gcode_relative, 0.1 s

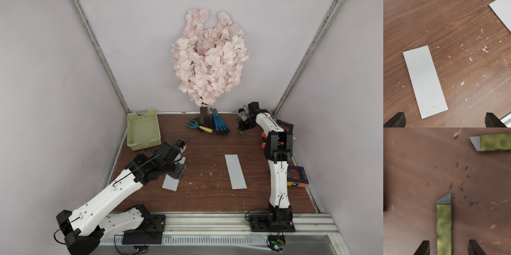R 573 -280 43, 37 12 -92, 31 -95 -1, 40. L 201 139 232, 47 -28 -83, -53 -85 -1, 78. Camera -120 59 887, 64 2 -77, 0 -100 -2

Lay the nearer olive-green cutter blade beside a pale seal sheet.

T1 G91 G1 X-0.2 Y0.2 Z-3.1 A0.0 B0.0 C0.0 S40.0
T2 G91 G1 X0.0 Y0.0 Z0.0 A0.0 B0.0 C0.0 S78.1
